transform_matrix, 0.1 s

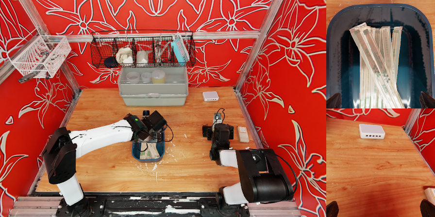R 364 -337 86, 88 -25 -41, -17 -96 22, 97. L 293 28 104, 45 1 -89, 1 -100 -1, 97. Camera -119 -67 805, 65 2 -76, 1 -100 -2
right matrix: 0.447 -0.172 0.878 0.364 0.119 -0.961 -0.249 -0.337 0.887 0.216 -0.409 0.086; gripper: 0.097
left matrix: 0.893 0.013 0.451 0.293 0.008 -1.000 0.014 0.028 0.451 -0.009 -0.893 0.104; gripper: 0.097

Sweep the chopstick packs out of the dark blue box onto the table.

right matrix: 0.446 -0.173 0.878 0.364 0.119 -0.961 -0.250 -0.337 0.887 0.216 -0.408 0.086
left matrix: 0.907 0.021 0.420 0.295 0.015 -1.000 0.017 0.030 0.421 -0.010 -0.907 0.097; gripper: 0.098
